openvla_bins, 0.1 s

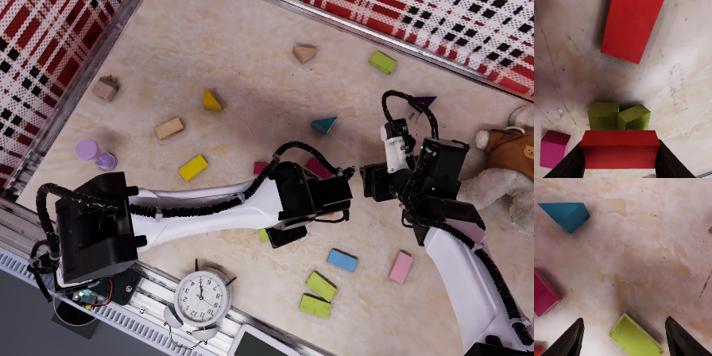R 238 -22 732, -13 -33 94, 98 -18 7, 73. L 20 87 716, -6 25 97, 38 90 -21, 59. Camera 766, 1 -23 -97

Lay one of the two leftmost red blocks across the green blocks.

128 128 128 128 128 128 199 128 129 130 128 129 129 141
